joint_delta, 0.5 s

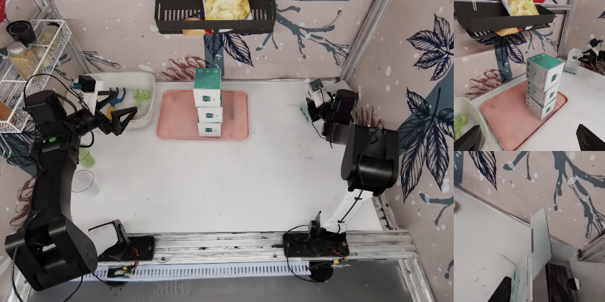R joints -13 101 52 29 -22 -30, 498 -358 152, 93 15 -34, 28 -88 38, 34. L joints 19 63 53 -10 62 16, 331 262 319, 71 -68 -19, -68 -73 2, 88. Camera -172 -15 867, 53 -2 -85, -2 -100 1

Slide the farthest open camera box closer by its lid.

R504501500508506506499 L500500500500500500501
